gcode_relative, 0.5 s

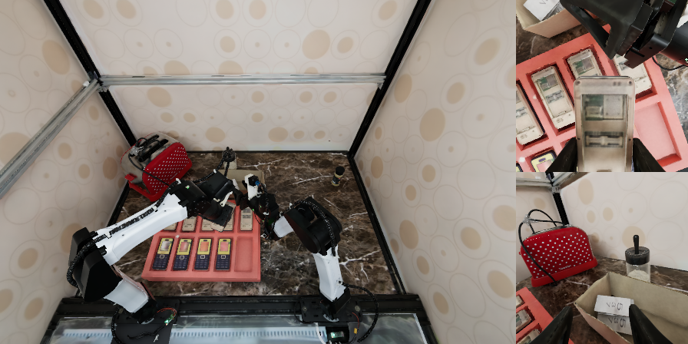R 419 13 140, 77 64 1, 63 -76 -18, 55. L 266 64 174, 31 -16 -93, -41 -91 2, 48. Camera -129 -55 885, 64 -1 -77, -1 -100 0

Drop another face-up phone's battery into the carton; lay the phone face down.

T1 G91 G1 X-0.4 Y-0.2 Z0.2 A52.7 B33.4 C17.6 S56.0
T2 G91 G1 X-43.1 Y-32.9 Z-37.3 A0.4 B2.9 C12.9 S36.6
